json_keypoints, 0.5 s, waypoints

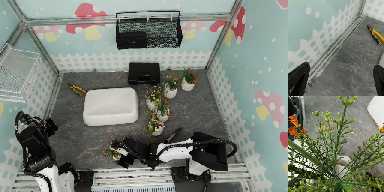R 107 68 78, 21 75 -63, 96 -27 1, 92. L 211 436 233, 77 52 -37, 56 -83 0, 91. Camera -133 -45 957, 56 -3 -83, -4 -100 1
{"right": {"points": [80.9, -21.6, 154.1, 52.9, 83.0, 78.0, 160.3, 52.8, 78.8]}, "left": {"points": [118.6, 374.0, 276.9, 242.1, 390.0, 232.5, 180.4, 482.1, 232.6]}}

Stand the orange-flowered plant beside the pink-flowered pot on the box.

{"right": {"points": [82.0, -20.8, 153.7, 68.3, 80.1, 77.9, 147.7, 57.5, 78.5]}, "left": {"points": [118.6, 373.9, 276.8, 242.3, 389.7, 232.6, 180.2, 482.4, 232.6]}}
